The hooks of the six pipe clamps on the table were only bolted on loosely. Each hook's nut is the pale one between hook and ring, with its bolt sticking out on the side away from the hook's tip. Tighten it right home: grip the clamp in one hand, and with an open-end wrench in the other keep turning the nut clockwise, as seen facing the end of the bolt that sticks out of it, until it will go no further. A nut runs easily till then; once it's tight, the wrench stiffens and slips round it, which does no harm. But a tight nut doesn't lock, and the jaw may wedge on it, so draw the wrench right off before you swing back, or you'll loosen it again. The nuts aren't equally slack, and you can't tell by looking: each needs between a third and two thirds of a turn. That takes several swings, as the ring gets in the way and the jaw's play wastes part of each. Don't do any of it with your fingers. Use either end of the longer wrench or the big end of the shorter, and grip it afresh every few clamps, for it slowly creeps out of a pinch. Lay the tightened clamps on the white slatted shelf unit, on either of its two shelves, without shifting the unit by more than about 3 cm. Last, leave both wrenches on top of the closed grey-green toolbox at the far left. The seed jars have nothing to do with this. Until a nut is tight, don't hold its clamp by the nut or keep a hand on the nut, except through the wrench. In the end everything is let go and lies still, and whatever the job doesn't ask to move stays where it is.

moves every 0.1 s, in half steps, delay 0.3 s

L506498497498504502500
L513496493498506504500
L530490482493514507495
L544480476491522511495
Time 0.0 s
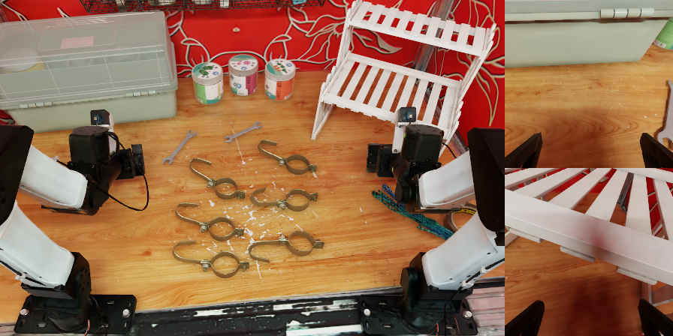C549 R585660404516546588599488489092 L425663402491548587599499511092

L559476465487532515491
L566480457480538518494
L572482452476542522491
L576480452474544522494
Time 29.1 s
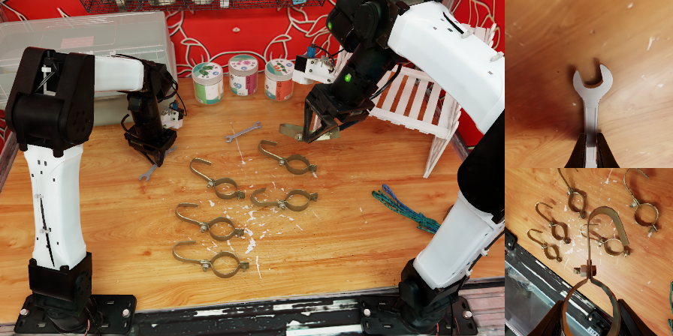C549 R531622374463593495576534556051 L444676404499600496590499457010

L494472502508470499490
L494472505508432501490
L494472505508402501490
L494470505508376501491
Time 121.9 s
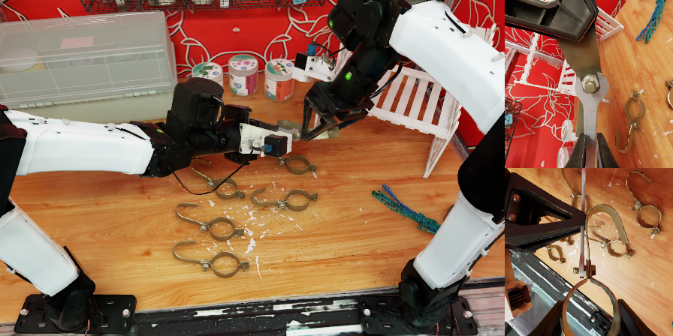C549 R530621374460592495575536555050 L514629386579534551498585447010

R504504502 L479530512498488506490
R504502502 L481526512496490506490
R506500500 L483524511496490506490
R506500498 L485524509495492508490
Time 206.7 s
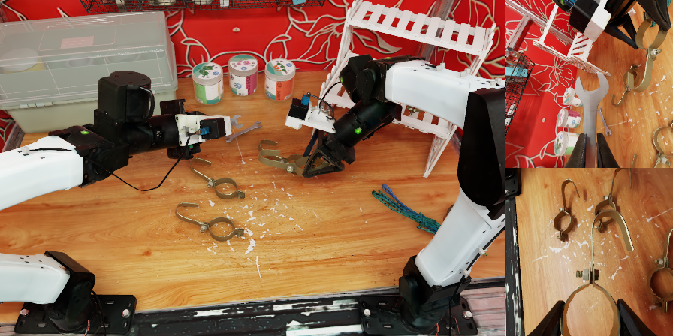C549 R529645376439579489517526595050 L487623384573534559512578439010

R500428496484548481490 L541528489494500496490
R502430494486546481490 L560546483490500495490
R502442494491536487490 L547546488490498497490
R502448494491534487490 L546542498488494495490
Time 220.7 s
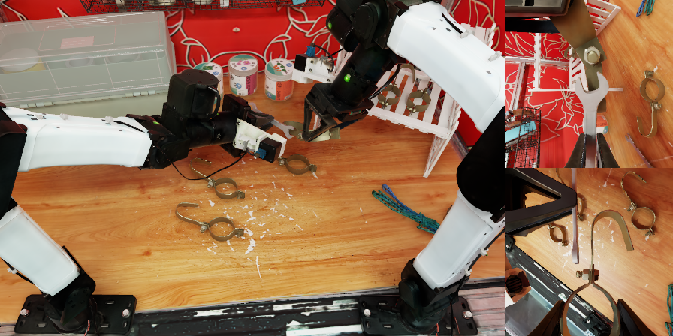C549 R531623375462593497576533557050 L511627391578533554483593467010

L495536486467486481490
L495538486467486481490
L495536490473488488490
L497534490475488488490
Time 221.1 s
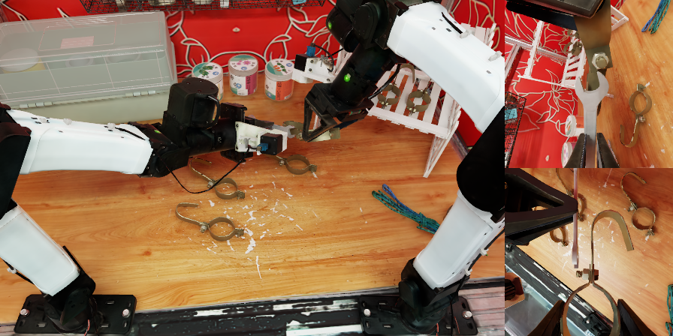C549 R531623375462593497576533557050 L512630389578532554500586449010

L499534488473488488490
L499538488473488490490
L499538488479492492490
L497538492482494497490
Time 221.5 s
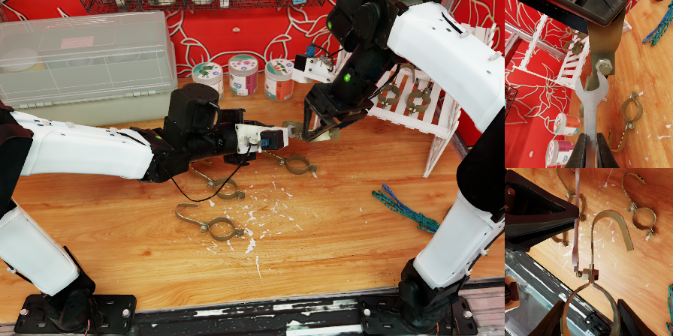C549 R530623375462592497576533557050 L512630388578532554509580441010

L495540494488496501490
L495540494490496503490
L495540494492498503490
L494540496492498505490
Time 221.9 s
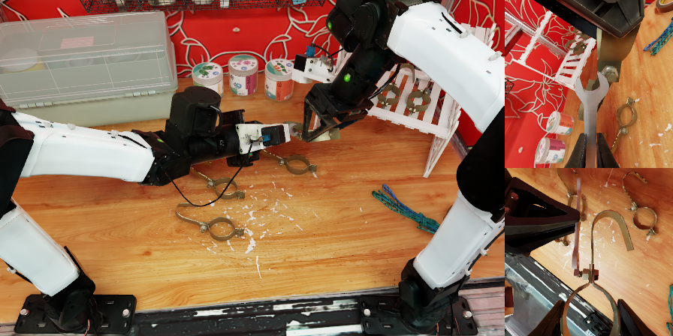C549 R530623375462592496575533557050 L513630387578530555517574435010

L494536496492498505490
L496530498494500505490
L498522498496500504490
L500512500
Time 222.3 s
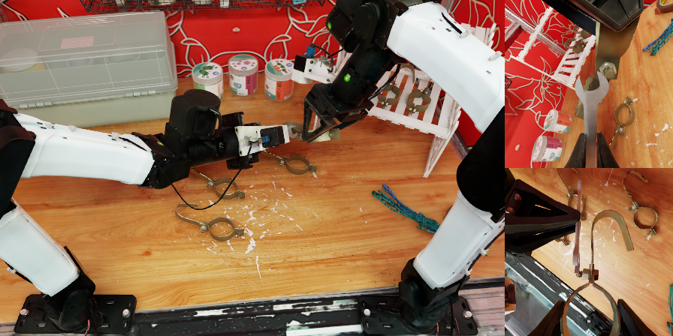C549 R530623375462592496575533557050 L513632386578531555518573434010

hold
hold
hold
hold
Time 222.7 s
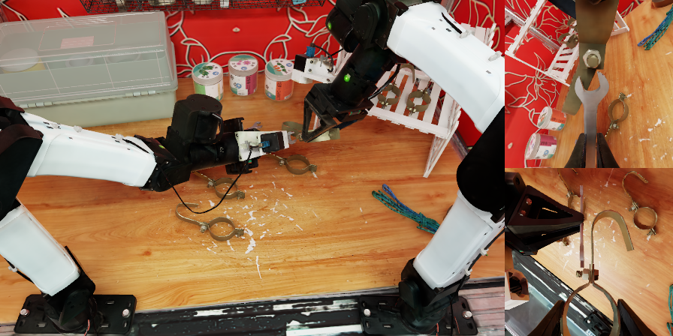C549 R530623375462592496575533557050 L512636386577534554517571432010

hold
L506500497496498498490
L511502493494498496490
L511502493494498496490
L508496497498498498490
L506488500502498500490
L506484502
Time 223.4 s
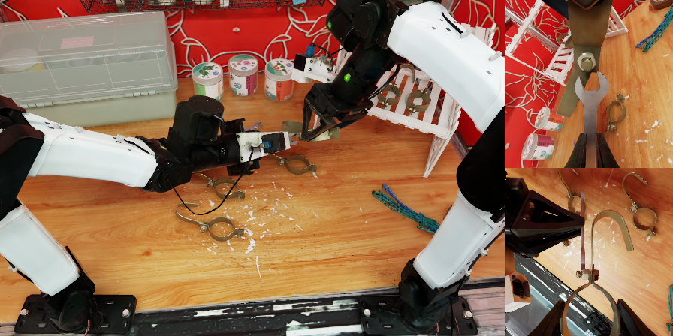C549 R530622375462592496575533557050 L513636385577534554517570431010

L506482502
L504482504498496496490
L504482504495494494490
L504480504491492489490
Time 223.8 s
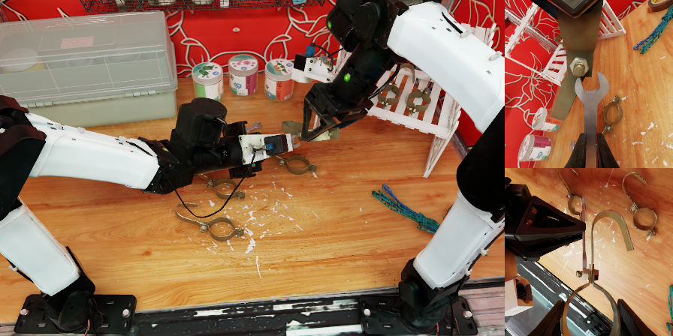C549 R530622375462592496575533557050 L514637384577535553517569430010

L503480506487492489490
L503480506498498496490
L503480506510502503490
L503480506519506510490
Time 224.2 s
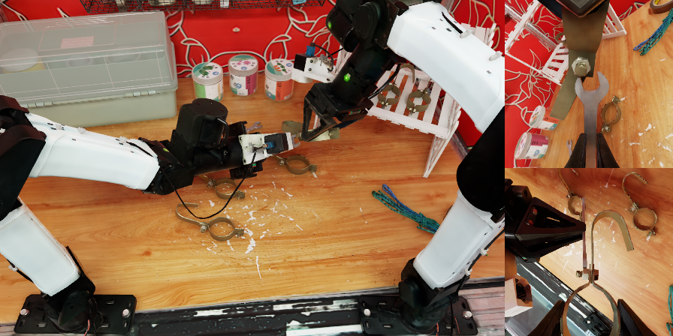C549 R530622375462592496575533557050 L514637384577535554520566428010

L503482506525508514490
L503480506516504505490
L503478506502498498490
L503478506493494491490
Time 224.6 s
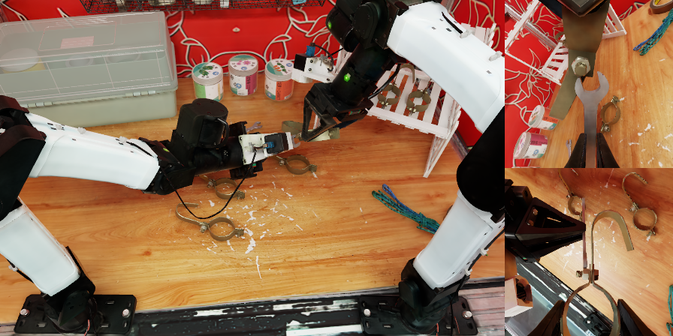C549 R530622375462592496575533557050 L514637384577535554519567429010

L503478506487492487490
L506476504497496492490
L508476505506500500490
L508476505510502503490
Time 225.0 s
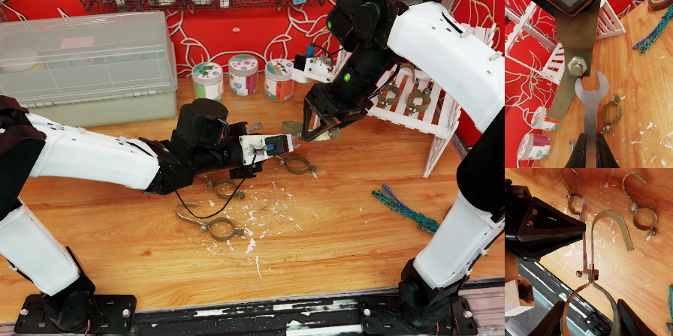C549 R530622375462592496575533557050 L514637384577536554518568429010

L506476504508502501490
L504478504508500501490
L506478504506500500490
L504478504506500500490
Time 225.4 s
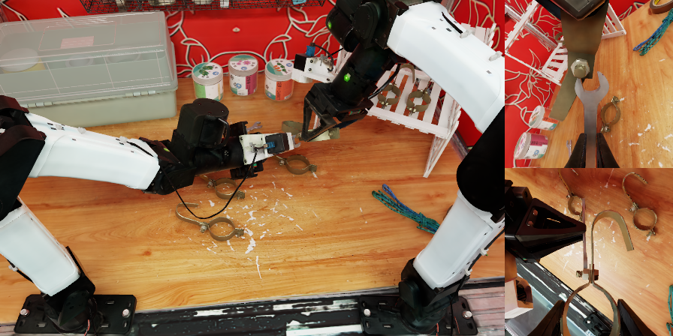C549 R530622375462592496575533557050 L514637384577536554519567428010

L506478504506502500490
L504478504
L504480502
L504482500
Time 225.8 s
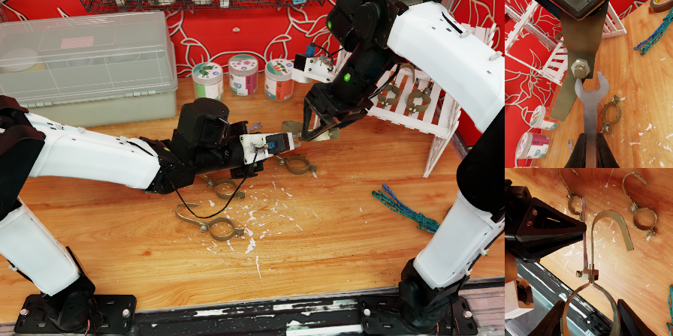C549 R530622375462592496575533557050 L514637384576536554519567429010

L504482500504500494490
L504482500502500494490
L504482500502500494490
L504482500502500494490
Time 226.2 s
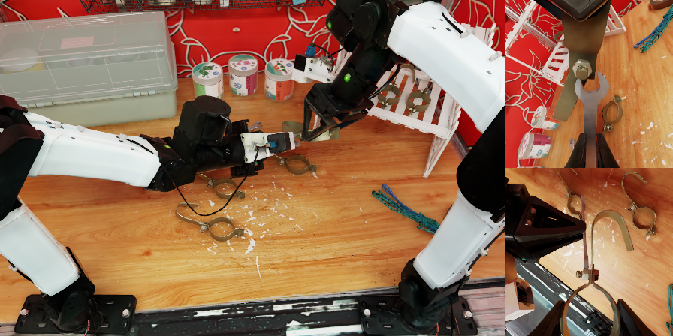C549 R530622375462592496576533556050 L514636384576537554518568429010

L502484500502500494490
L502488498
hold
R502502496 L498508502
R502502496 L498508502
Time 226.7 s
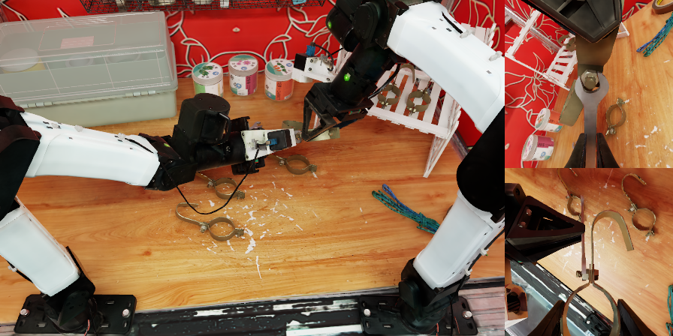C549 R530622375462592497575533557050 L515634385577534555519569430010

R502502496 L498508500
L498508500
R500502496 L498508500
R500502496 L498508500
R502502496 L498508500
R502502496 L498508500
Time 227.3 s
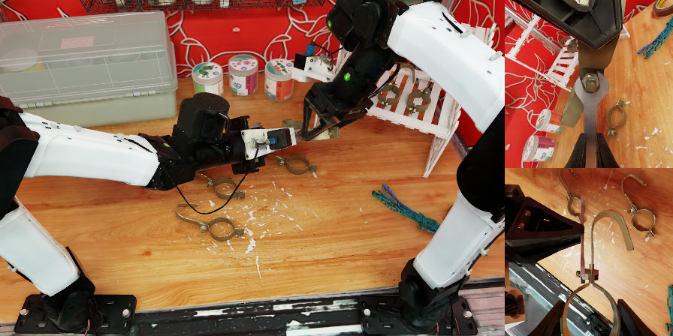C549 R530622375462592497575533557050 L515633384577534554519569430010

R502502496 L498508500
R500504496 L498508500
R502504496 L498508500
R502504498 L500506500
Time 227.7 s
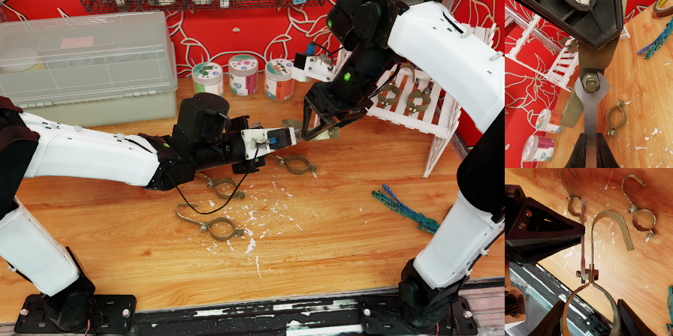C549 R530622375461592497575533557050 L515633384577533555520569430010

R502504498 L502504500496500502490
R502504498 L504498500498500502490
R502504498 L504494500502500504490
L504488504513506513490
L503482510526510520490
L503476514538516527490
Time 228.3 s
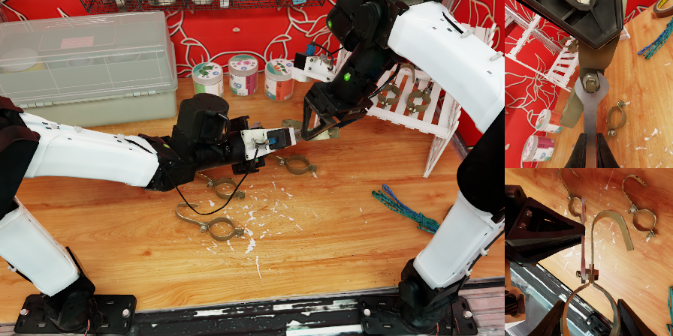C549 R530622375461592497575533557050 L515633384577533555520569430010

L503472516544518532490
R498498504 L503468516547520534490
R498498504 L505468514547522536490
R498498504 L505466512549522536490
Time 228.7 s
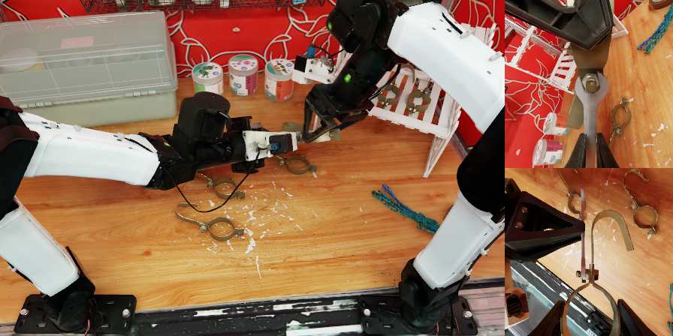C549 R530623374462592496576534556050 L515633384577533554513575435010

R498498504 L505466510549524538490
R496498504 L507466509549524538490
R496498504 L507466507549524538490
R496498502 L508466505549524536490
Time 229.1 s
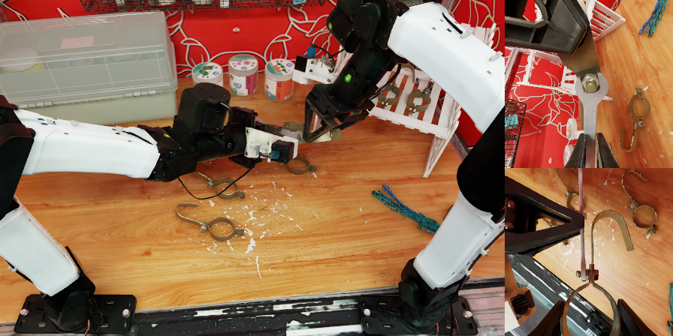C549 R531623374462593496576533556050 L516629387576533555494589455010

R496498502 L508466503547524536490
R496498502 L510466499547524536490
R496498502 L510468497547524538490
R496498502 L510468495547524538490
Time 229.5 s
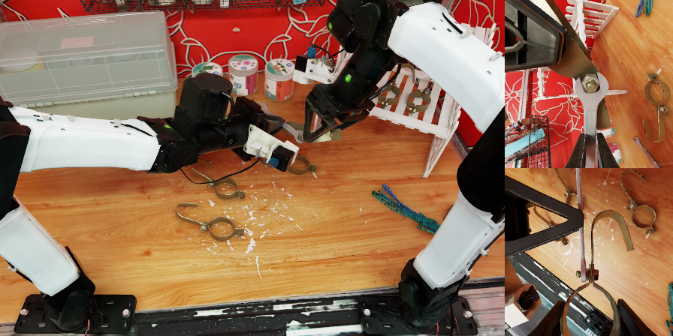C549 R531623375463593496576533556050 L516626388576533556475594478010

R496498500 L510470495545522536490
L504478496534516529490
L502484498520512520490
R498498496 L496496500502504506490
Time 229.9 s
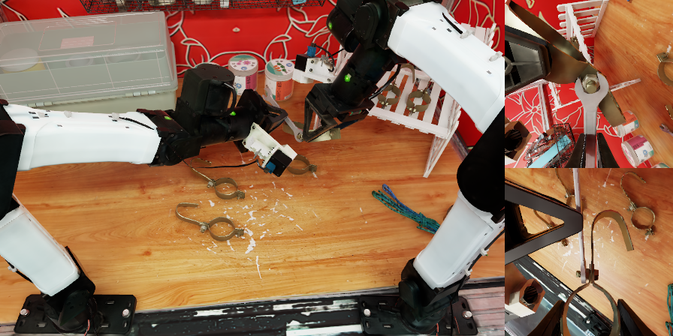C549 R531623375462593497576533556050 L517622389576533556460592501010

R500500496 L492504503484498495490
R500500496 L490506505479496492491
R500500496 L487508507477496490491
L485504513485496493490
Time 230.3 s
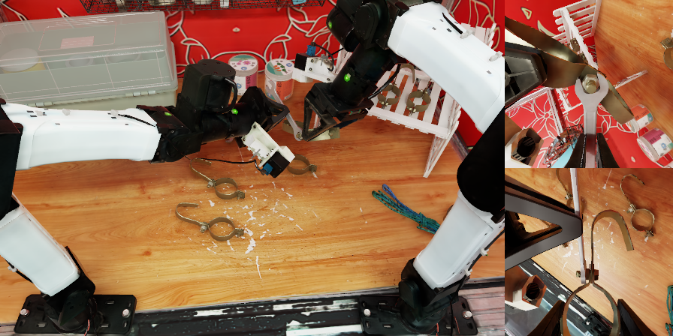C549 R530623375462592497576533557050 L518620390577532556455588512010

R502500496 L483502517490498495490
R504502496 L482500519494498498490
R504502498 L482500519
R506502498 L487500513
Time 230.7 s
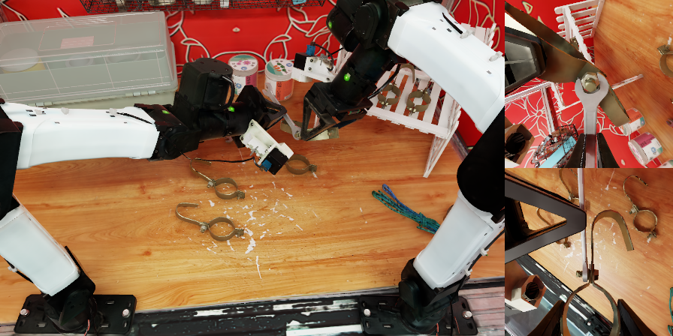C549 R530622375460592497575534557050 L516621391577533554458591504010

R506500502 L489502507
R504500504 L492508499490502499490
R503500506 L490512497486500497490
R503500506 L488522495477496490490
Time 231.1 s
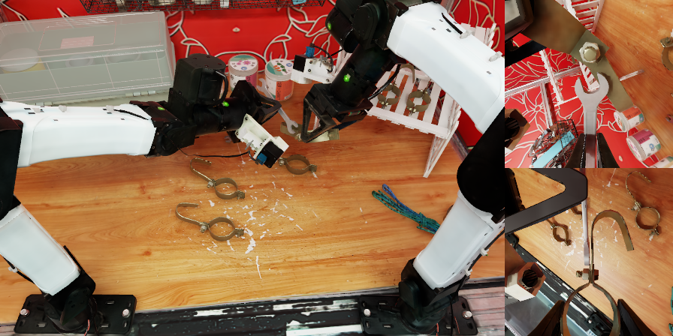C549 R530622374461592495575535557050 L514620394577532556460591503010

R503500506 L487530493467492483490
R503500506 L485538489460488479490
R503500506 L487538487454484474490
R502500506 L489534485452484470490
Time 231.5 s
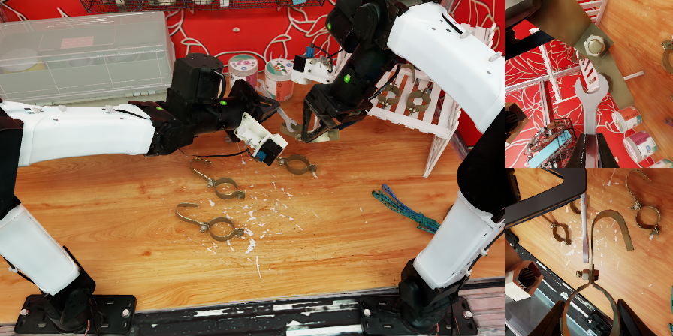C549 R530622374461592495575534557050 L513621394577532555463593497010

R502500504 L491530483452482468490
R500498504 L495528482452482468490
L498526480452482468490
L500524480452480468490
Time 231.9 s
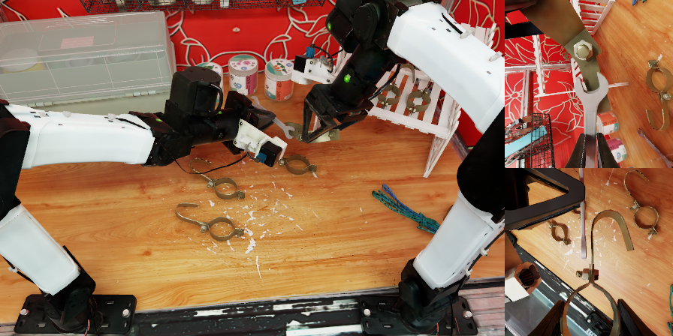C549 R530623374462592496575534557050 L512627392577533555476594476010

L502524478452480468490
L499518484464486477490
L499516488468486479490
L499516488469486481490
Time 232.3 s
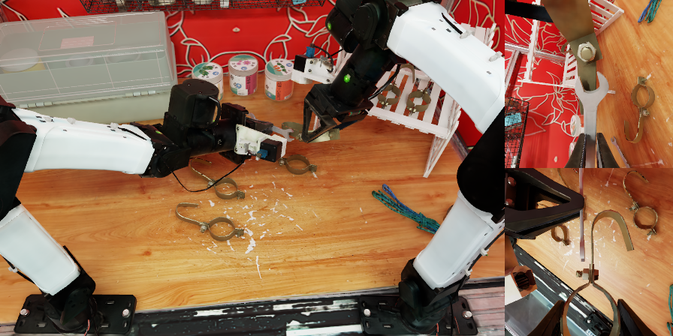C549 R530623374462592496575533557050 L511631390577533554494589454010

L501520484469488483490
L499518488475490488490
L501518490475490490490
L503518488475490488490
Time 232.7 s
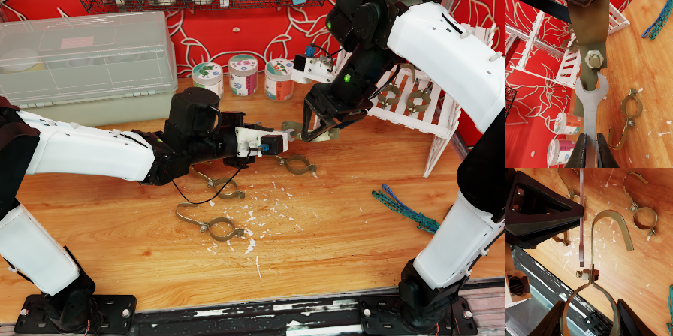C549 R530622375462592496575533557050 L512633388577532555508580441010

L505518486477490490490
L505518488481494492490
L505514490486496495490
L505512492490500497490
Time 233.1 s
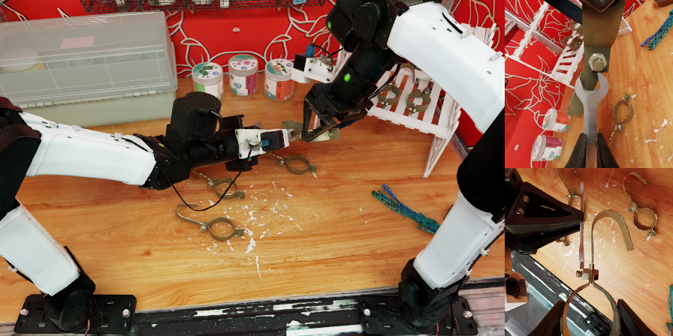C549 R530622375462592497575533557050 L512634387577532555517573433010

L505512492494502502490
L505512492
L505512492
L505512492
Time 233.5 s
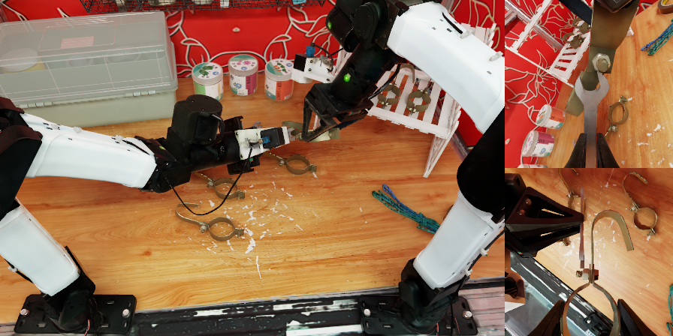C549 R530622375462592496575533557050 L512634386576532556522568430010

L504512494
L502510494
L502508496
L500506496
L500504498
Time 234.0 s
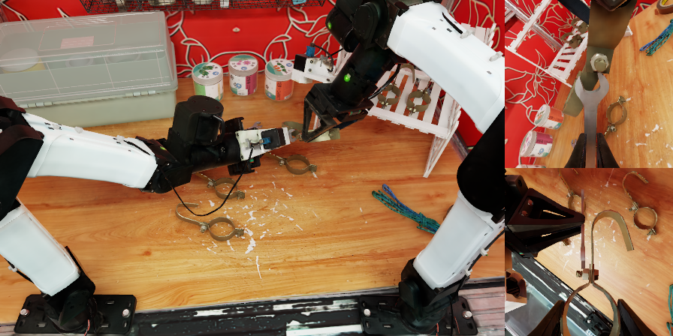C549 R530622374462592496575533557050 L513635386577533555522567430010

hold
L498502502
L496502506
L496500506
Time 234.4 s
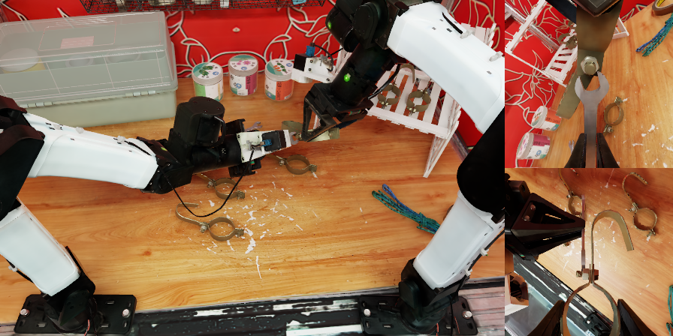C549 R530622375462592497575533557050 L513636385577534554520567428010

L498498506
L498498504
L498498504
L500496504
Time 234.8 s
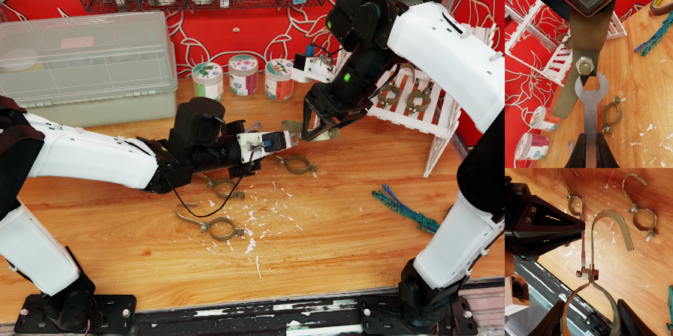C549 R530622375462592497575533557050 L513636384577534553520567428010

L500496504
L502494502
L506490500500496498490
L506488500
L506486500
L506486500495496494490
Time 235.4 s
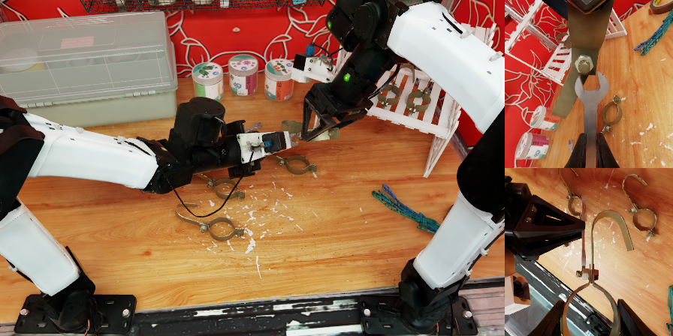C549 R530622375462592497575533557050 L513636385577535554520567428010

L504488500491494491490
L504488500487494487490
L504488500485494485490
L504488500495498494490
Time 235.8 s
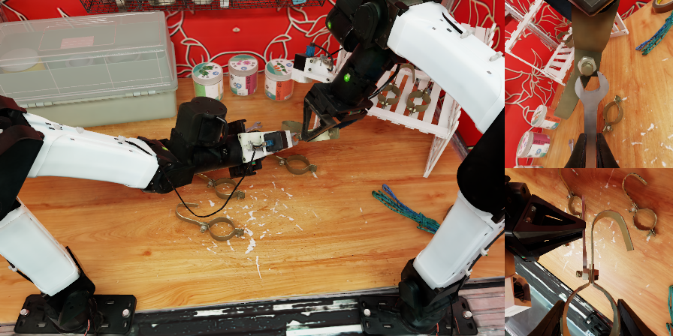C549 R530622375462592497575533557050 L514636385576535554521567428010

L504486500508502501490
L504486500517506507490
L504488502523510510490
L504486500512504503490
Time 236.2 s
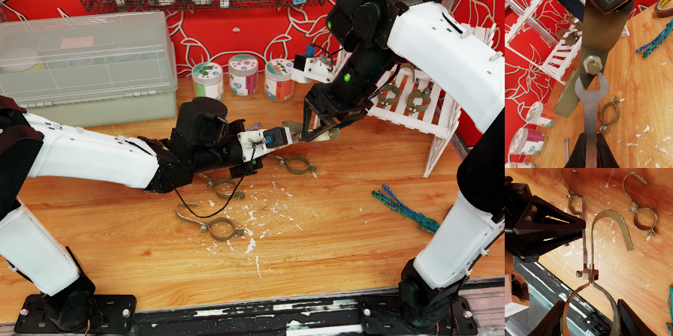C549 R530622375462592497575533557050 L513636385576536554524563426010

L504484500498500494490
L504484500489494487490
L504484500483492483490
L506484500493496489491
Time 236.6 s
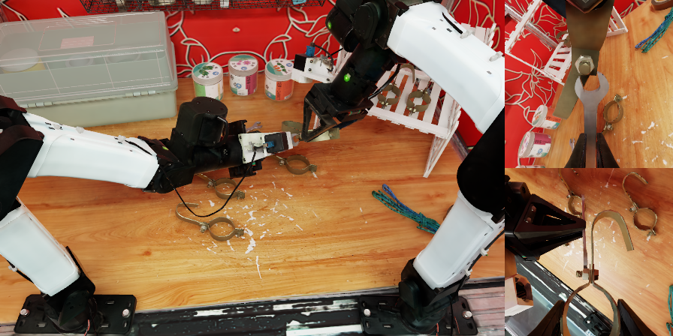C549 R530622375462592497575533557050 L513636385576536555519568429010

L508482499502502496491
L508482499506502498490
L506484498506502498490
L506484498
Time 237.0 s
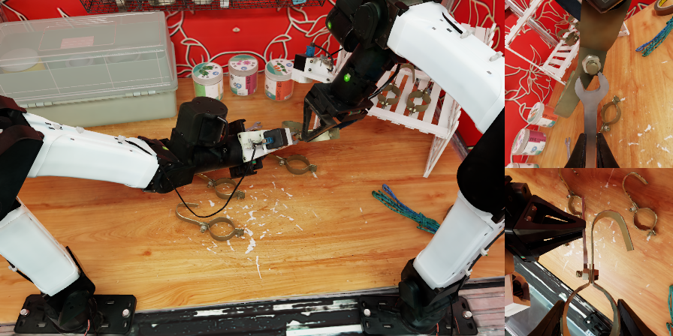C549 R530622375462592497575533557050 L513636385576536555523564427010

L504484500
L504484500
L504484500
L504486500
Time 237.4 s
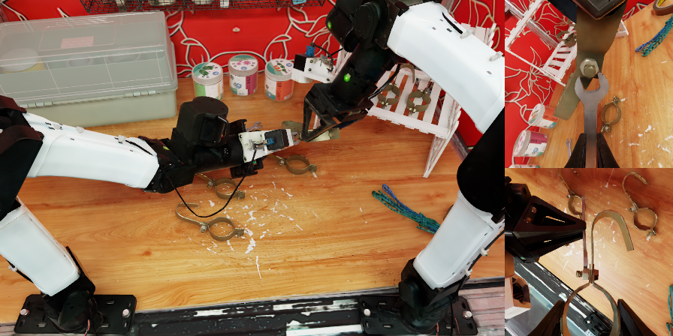C549 R530622375462592497575533557050 L514636384576535554522565427010

L504486502
L502486502
L502486502
L502486502
L502486502
L502488502
L502488502
L502488502
L502488502
L502488502
L502488502
L498496502
L496504502
L494508502
L496510500
L496508498502502498490
L498508498504502500490
L500504496
L502500496
L502498496500500496490
L502496498497498494490
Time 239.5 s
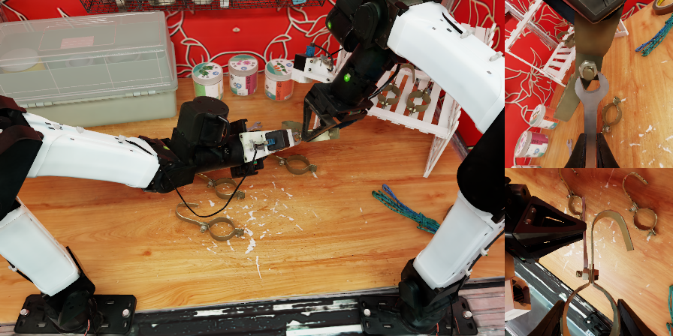C549 R530622375462592497575533557050 L514636384576535554521566428010

L500494500493496491490
L500494500487494489490
L500494500495498494490
L502494500504502498490
L502492500514506505490
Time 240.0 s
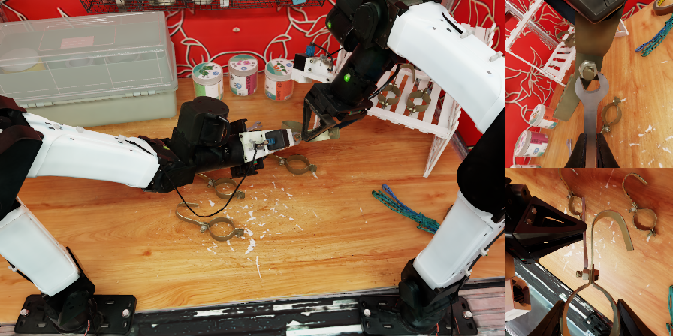C549 R530622375462592497575533557050 L514636384576536554522565427010

L502492498519508510490
L504492498510504503490
L504492496498500496490
L502492496497498494490
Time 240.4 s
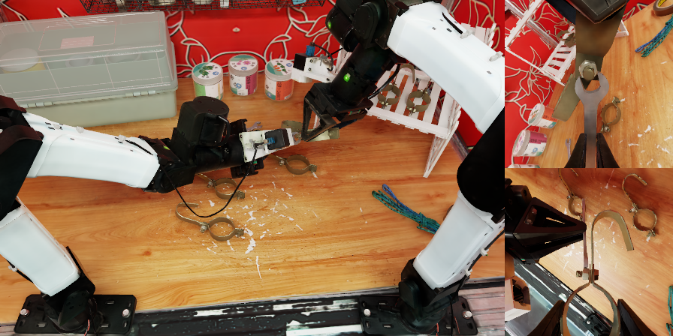C549 R530622375462592497575533557050 L514636384576536554521565427010

L502494498497498494490
L496504500
L496508498
L496508498
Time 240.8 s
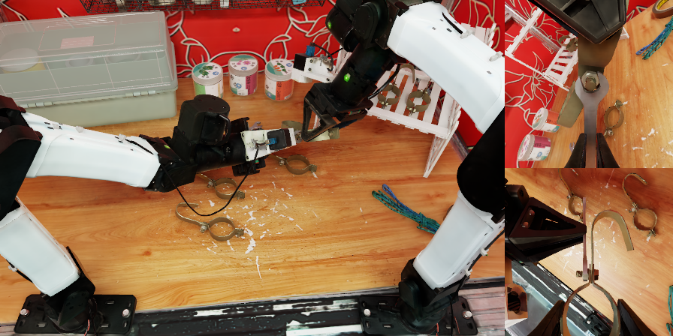C549 R530622375462592497575533557050 L515634384577534554521567429010

L496508498
L496508500
L496508500
L496508498
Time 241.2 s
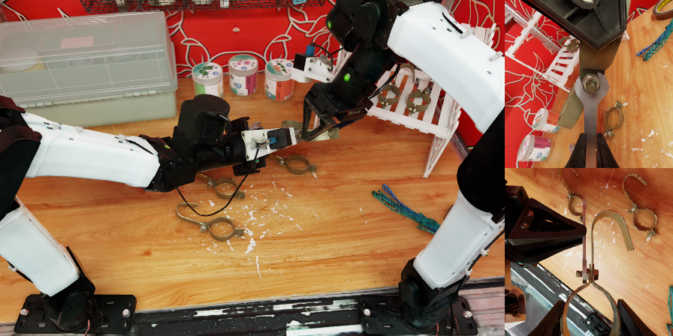C549 R530622375462592497575533557050 L515634384577533554521567429010

L496508498
L496506498
L496506498
L498506498
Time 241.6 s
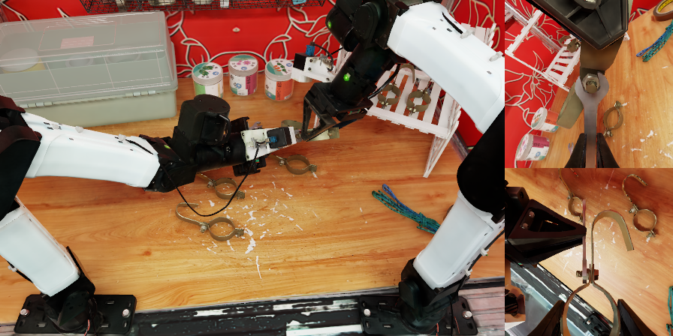C549 R530622375461592497575533557050 L515634384577533554522566428010

L498506498
L498504498
L500502498496500502490
L502500498
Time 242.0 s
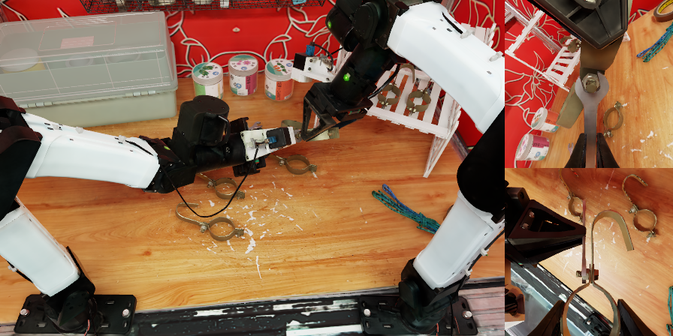C549 R530622375461592497575533557050 L515634384577533554523566428010

L504494500494498500491
L502490504503502506490
L501486510513506513490
L501482514524510520490
L503478514534514527491
L501476518538516529491
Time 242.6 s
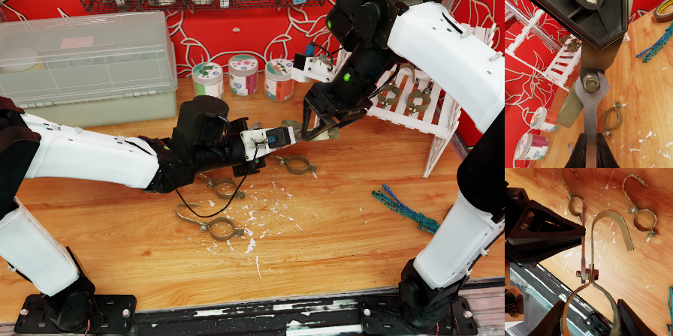C549 R530622375461592497575533557050 L515634384577533554523566428010

L501474518540518531490
L503472516542518531490
L503472516542520531490
L505476512536516527490
